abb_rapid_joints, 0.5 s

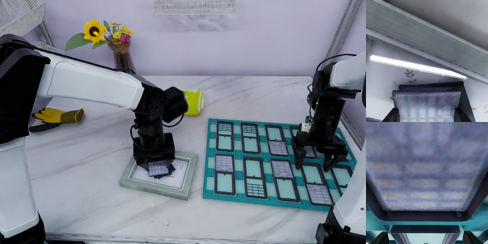R joints -12 112 71 -68 2 -7, 255 -362 22, -35 4 -94, -9 -100 -1, 69. L joints -44 108 71 -53 0 -57, 238 70 32, 0 -1 -100, 22 -98 1, 51. Camera -148 -32 558, 73 5 -68, 5 -100 -2
T_ROB_R: MoveAbsJ [-11.6,112.3,71.0,-68.5,1.7,-6.7], vmax, fine, tool0;
T_ROB_R: g_MoveTo 68.5;
T_ROB_L: MoveAbsJ [-43.9,107.9,70.8,-52.6,0.0,-56.7], vmax, fine, tool0;
T_ROB_L: g_MoveTo 51.0;

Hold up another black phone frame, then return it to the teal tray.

T_ROB_R: MoveAbsJ [-9.3,100.3,67.5,-66.6,0.1,-4.3], vmax, fine, tool0;
T_ROB_R: g_MoveTo 69.7;
T_ROB_L: MoveAbsJ [-44.3,105.3,74.3,-58.7,-0.3,-48.5], vmax, fine, tool0;
T_ROB_L: g_MoveTo 47.5;
